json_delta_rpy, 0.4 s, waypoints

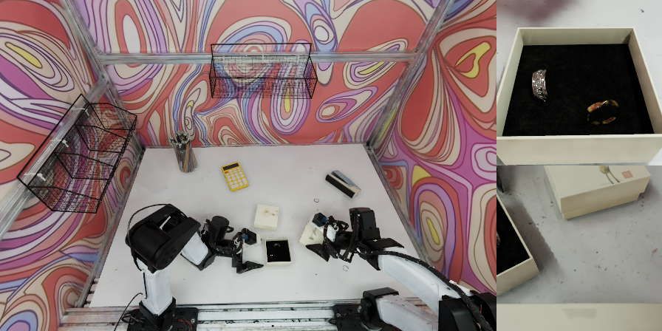R 232 -177 69, 42 64 -64, 86 -51 5, 86. L 200 15 16, 1 -91 -41, -100 -1 0, 90. Camera -116 48 845, 66 0 -75, -2 -100 -1

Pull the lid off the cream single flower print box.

{"right": {"position": {"x": -0.3, "y": -6.2, "z": -39.4}, "rotation": {"roll": -2.3, "pitch": 3.6, "yaw": -4.7}, "grip": 0.91}, "left": {"position": {"x": -4.4, "y": 19.7, "z": 35.4}, "rotation": {"roll": -0.1, "pitch": 0.0, "yaw": -0.8}, "grip": 1.00}}
